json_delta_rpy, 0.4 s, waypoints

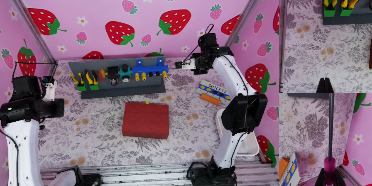R 496 -273 203, 52 4 -85, 85 5 52, 14. L 252 345 263, 49 0 -87, 0 -100 0, 0. Camera -90 42 874, 55 -4 -84, -5 -100 1

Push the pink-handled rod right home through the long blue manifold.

{"right": {"position": {"x": -0.4, "y": 24.8, "z": 0.7}, "rotation": {"roll": -1.3, "pitch": 0.1, "yaw": -0.4}, "grip": 0.08}, "left": {"position": {"x": -0.1, "y": 0.0, "z": -0.1}, "rotation": {"roll": 0.0, "pitch": 0.1, "yaw": 0.0}}}
